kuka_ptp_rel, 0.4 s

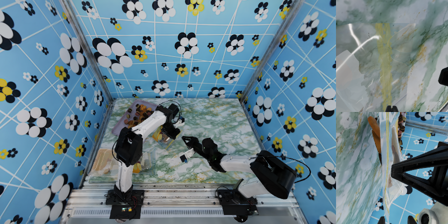R joints 43 84 23 45 -1 -104, 290 -31 128, 69 67 -27, 3 34 94, 23. L joints -34 115 100 -69 18 9, 305 32 114, -11 -30 -95, -69 -67 29, 2. Camera -117 67 886, 63 0 -77, 0 -100 -1

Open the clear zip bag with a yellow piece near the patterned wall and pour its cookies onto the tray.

R: PTP_REL {A1 0.00, A2 0.27, A3 0.09, A4 0.23, A5 0.00, A6 -0.01}
R: GRIP(22.7)
L: PTP_REL {A1 -0.03, A2 -0.29, A3 -0.33, A4 0.20, A5 -0.03, A6 -0.21}
L: GRIP(0.0)
